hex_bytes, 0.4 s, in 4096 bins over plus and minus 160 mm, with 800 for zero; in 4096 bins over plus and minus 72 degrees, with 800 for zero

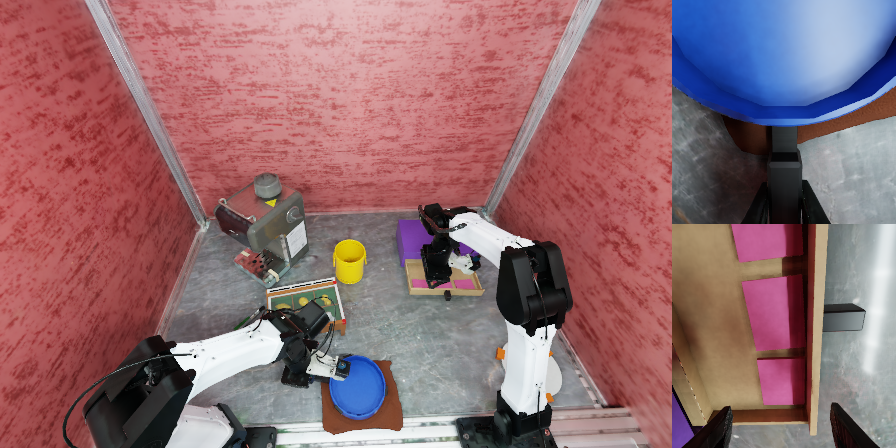R 273 728 496, 1 100 1, -5 1 -100, 61. L -79 775 236, 17 98 -3, -20 0 -98, 18. Camera 803, -1 71 70, 100 2 0

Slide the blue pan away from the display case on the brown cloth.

80080080080080080058E8AB7EA81E81A807784FFF
